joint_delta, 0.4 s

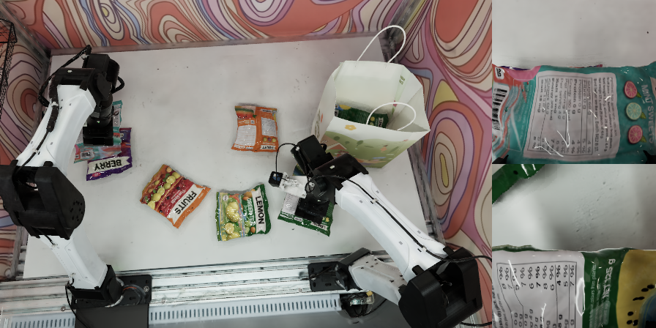R joints 25 76 51 -63 0 -42, 191 -218 85, 2 1 -100, 92 -40 2, 80. L joints -7 120 105 -76 -24 -103, 404 327 119, 3 41 -91, 99 9 7, 81. Camera 31 -43 890, 31 -2 -95, -7 -100 0

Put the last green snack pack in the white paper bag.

R484424604350476555498 L515526420539474479498
